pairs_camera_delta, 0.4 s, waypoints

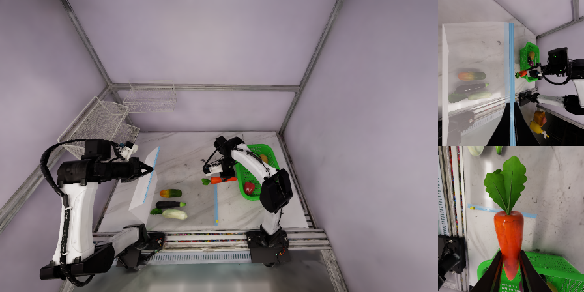R 22 166 820, -18 71 68, -18 -70 69, 26. L -282 96 635, 58 10 81, 76 -43 -49, 3. Camera 911, 2 -63 -78

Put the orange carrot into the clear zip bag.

R: position x=-166 y=+10 z=+40 rotation rx=+3.3 ry=-1.1 rz=+4.4 grip=-11 | L: position x=+1 y=+1 z=-2 rotation rx=+0.4 ry=+0.1 rz=+0.2 grip=-3
